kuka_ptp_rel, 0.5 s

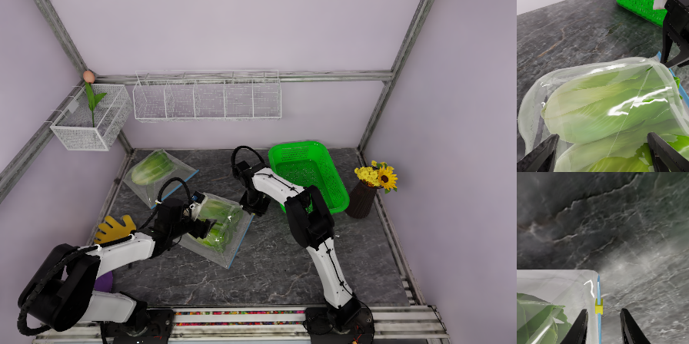R joints 35 130 106 -66 -2 57, 360 -47 44, -2 4 -100, -39 -92 -3, 32. L joints -23 80 30 13 9 7, 327 133 90, 64 -46 -61, -58 -82 1, 81. Camera -127 -65 894, 63 0 -77, -1 -100 -1

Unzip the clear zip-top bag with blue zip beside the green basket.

R: PTP_REL {A1 0.05, A2 -0.03, A3 -0.76, A4 0.92, A5 0.04, A6 0.00}
R: GRIP(31.1)
L: GRIP(80.1)
